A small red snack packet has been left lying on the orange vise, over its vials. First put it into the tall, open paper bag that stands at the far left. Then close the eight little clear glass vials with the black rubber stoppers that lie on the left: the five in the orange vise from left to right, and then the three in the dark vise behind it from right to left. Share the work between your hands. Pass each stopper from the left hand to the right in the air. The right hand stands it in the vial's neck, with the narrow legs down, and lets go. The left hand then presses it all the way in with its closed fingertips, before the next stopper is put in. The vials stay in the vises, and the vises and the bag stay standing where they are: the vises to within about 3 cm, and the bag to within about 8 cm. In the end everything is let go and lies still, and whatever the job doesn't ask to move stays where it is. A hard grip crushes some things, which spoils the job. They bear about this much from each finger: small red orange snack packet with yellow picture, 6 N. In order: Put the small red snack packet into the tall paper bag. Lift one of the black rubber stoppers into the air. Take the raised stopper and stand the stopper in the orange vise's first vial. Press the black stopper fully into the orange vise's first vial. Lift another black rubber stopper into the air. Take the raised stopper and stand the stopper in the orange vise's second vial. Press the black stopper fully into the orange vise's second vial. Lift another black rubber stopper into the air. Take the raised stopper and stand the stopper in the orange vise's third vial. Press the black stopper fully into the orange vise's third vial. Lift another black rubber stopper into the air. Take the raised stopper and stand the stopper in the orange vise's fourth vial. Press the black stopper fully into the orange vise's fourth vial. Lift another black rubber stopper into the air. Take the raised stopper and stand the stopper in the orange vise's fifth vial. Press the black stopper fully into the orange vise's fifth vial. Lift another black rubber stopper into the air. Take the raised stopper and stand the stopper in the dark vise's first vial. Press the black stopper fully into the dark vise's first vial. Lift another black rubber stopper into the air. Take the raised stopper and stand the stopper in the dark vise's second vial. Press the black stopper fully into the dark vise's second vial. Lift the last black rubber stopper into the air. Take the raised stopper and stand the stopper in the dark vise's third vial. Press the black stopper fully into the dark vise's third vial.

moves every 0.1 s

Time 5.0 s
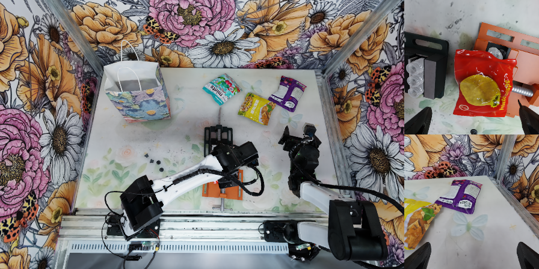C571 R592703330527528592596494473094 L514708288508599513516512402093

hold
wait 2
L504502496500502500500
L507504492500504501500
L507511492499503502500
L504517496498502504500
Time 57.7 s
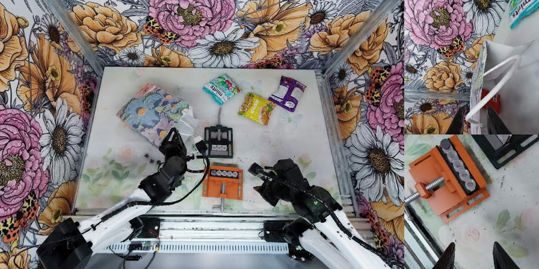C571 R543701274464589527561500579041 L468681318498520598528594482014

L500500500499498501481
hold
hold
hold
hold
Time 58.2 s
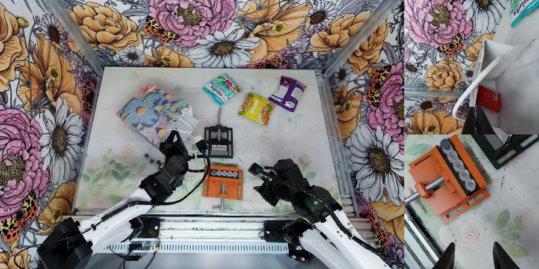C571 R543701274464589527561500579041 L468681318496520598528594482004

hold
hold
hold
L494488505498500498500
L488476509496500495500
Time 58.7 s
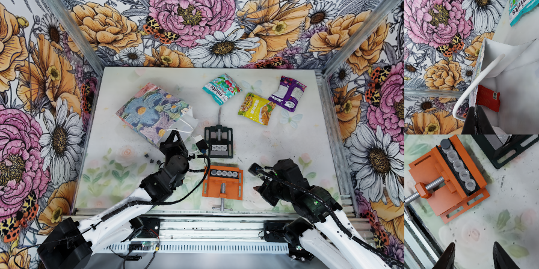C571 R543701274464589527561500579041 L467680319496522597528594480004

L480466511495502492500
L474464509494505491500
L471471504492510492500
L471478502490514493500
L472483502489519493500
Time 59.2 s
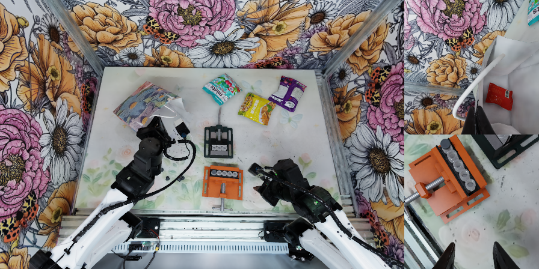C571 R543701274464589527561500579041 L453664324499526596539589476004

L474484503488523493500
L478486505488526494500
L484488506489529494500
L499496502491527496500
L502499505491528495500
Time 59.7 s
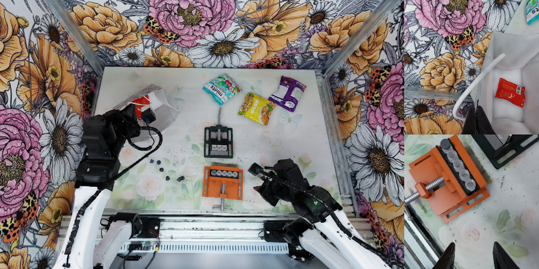C571 R543701274464589527561500579041 L436656330516536592541582460004

L499497509490528495500
L499495507494522496500
L497493510494522495500
L500495511493523495500
L500494510495519495500
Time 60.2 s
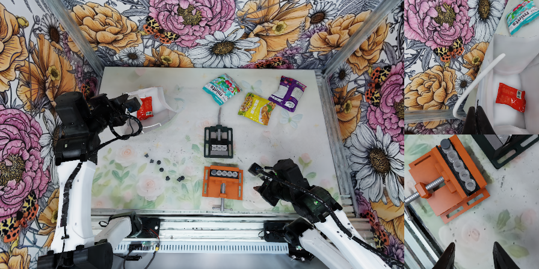C571 R543701274464589527561500579041 L430653338536543583536575445004

L500497511495517496500
L505500507494516496500
L503496512495515496500
L501499506496511496500
L504502502496509496500
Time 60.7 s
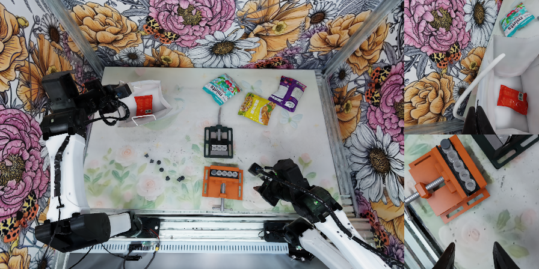C571 R543701274464589527561500579041 L428652345546547575531571436004

L505502501496508496500
L504500504497507496500
L502501505497506496500
L502502503497506496500
L502501503497506496500
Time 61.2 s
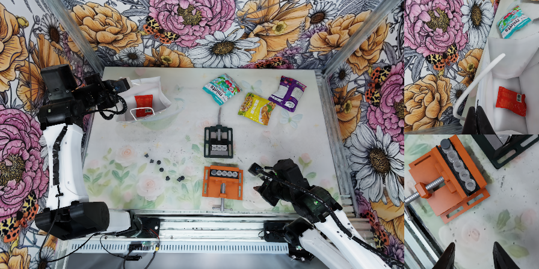C571 R543701274464589527561500579041 L428651348549549572531568433004

L502501503497506497500
L502501502498505497500
L503502499498505497500
L504502496499504497500
L504501496499504497500
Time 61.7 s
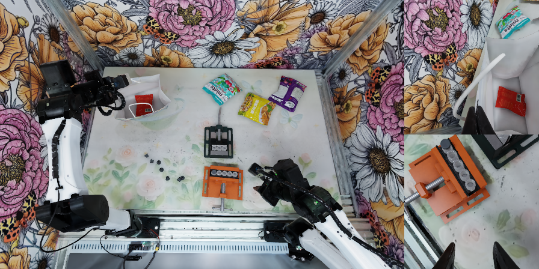C571 R543701274464589527561500579041 L427651350550551570530566431003

L504500496500504497500
L504500496500504497500
L503500497500504497500
L502501498500503498500
L501502499
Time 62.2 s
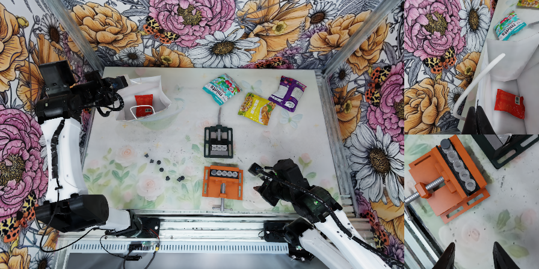C571 R543701274464589527561500579041 L428651349553549569529565430003

hold
hold
hold
hold
hold
hold
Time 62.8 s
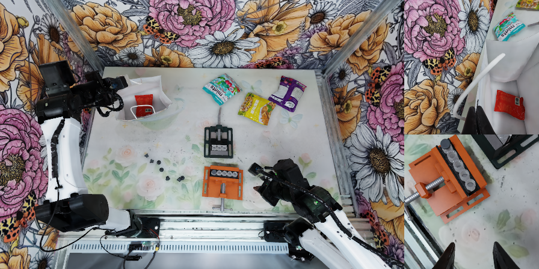C571 R543701274464589527561500579041 L428651349554549568529565430003

hold
hold
L498501498497499497500
L497501496494499493500
L496500494492500490500
L497497493491500488500
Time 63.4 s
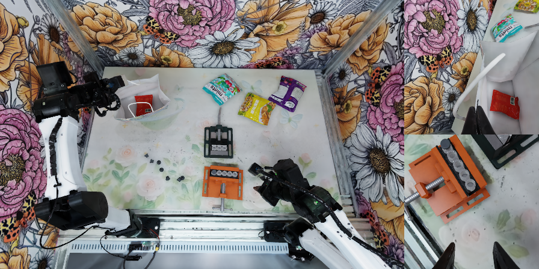C571 R543701274464589527561500579041 L426653349556550566533560427003

L500494494494500490500
L504494494496501493500
L505494496498501496500
L504494498
L503494499
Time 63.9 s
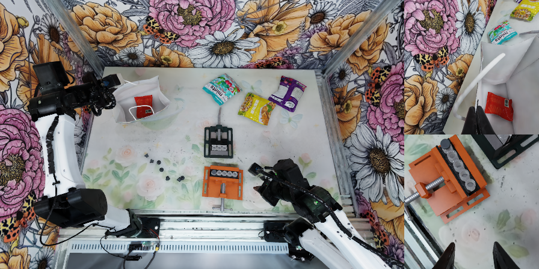C571 R543701274464589527561500579041 L426653347559549564536555424003

L503495499
L503495499
L502496499
L502497500
L502499500
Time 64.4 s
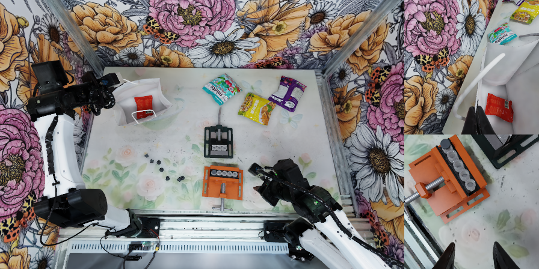C571 R543701274464589527561500579041 L427651347559549564537554424003

hold
hold
hold
L499494500503502501500
L499489501506505502500
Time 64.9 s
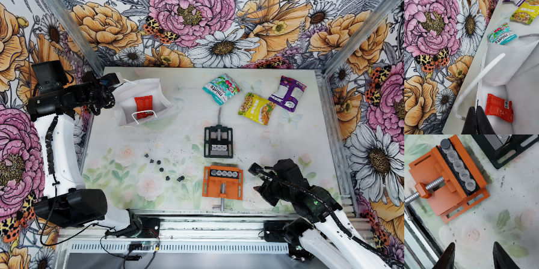C571 R543701274464589527561500579041 L427651347560548564537554424003

L499484501509508503500
L498483501510509504500
L498490499507507503500
L498495498504504502500
L499499498502503501500
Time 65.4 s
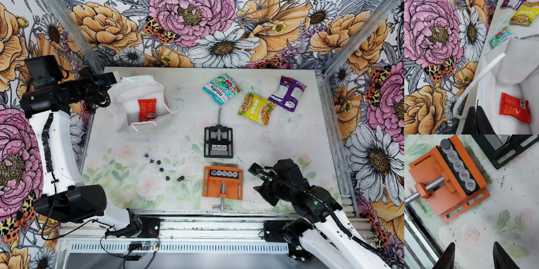C571 R543701274464589527561500579041 L427646348564545563529561427003

L498500499
L498499500
L497499500
L497499500
L498499500
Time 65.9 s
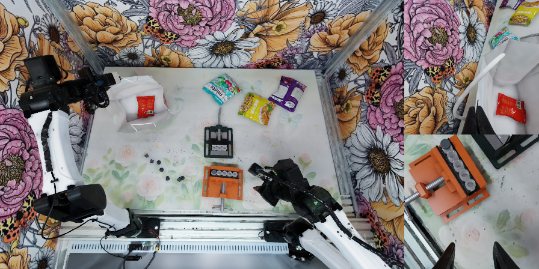C571 R543701274464589527561500579041 L427646348564544563528562427003

hold
hold
hold
hold
hold
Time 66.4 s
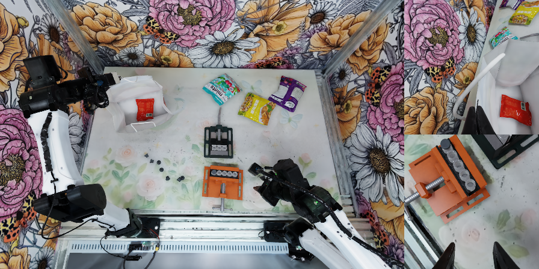C571 R543701274464589527561500579041 L426646348564544563528563427003

hold
hold
hold
hold
hold
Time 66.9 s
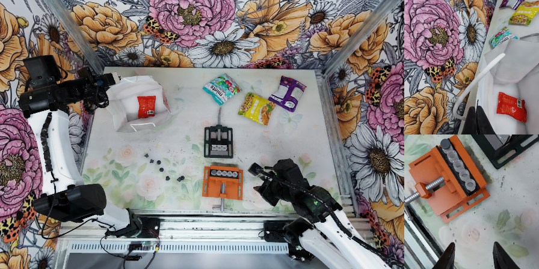C571 R543701274464589527561500579041 L426646348564544563528563427003

hold
hold
hold
hold
hold
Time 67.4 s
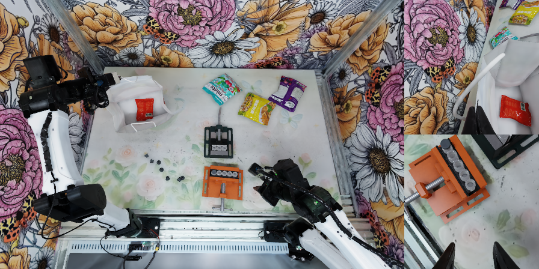C571 R543701274464589527561500579041 L426646348564544563528563427003

hold
hold
hold
hold
hold
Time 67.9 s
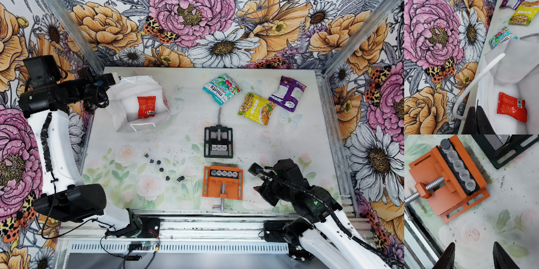C571 R543701274464589527561500579041 L426646348564544563528563427003

hold
hold
hold
hold
hold
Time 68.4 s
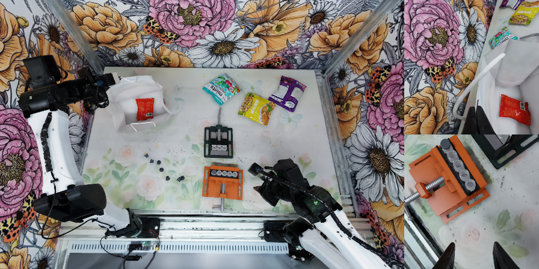C571 R543701274464589527561500579041 L426646348564544563528563427003

hold
hold
hold
hold
hold
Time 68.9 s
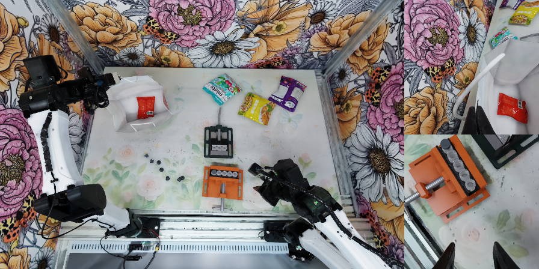C571 R543701274464589527561500579041 L426646348564544563528562427003

hold
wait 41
L491509508500499500500
L482517517501497500500
L483516516
L484517525
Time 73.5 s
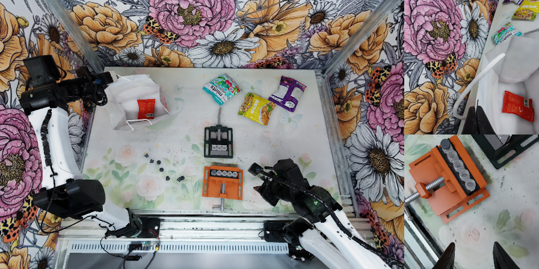C571 R543701274464589527561500579041 L423649352563544564530562428003

L487516531501498500500
L490513529
L490513531502497501500
L491510529502497501500
L492505525503497501500
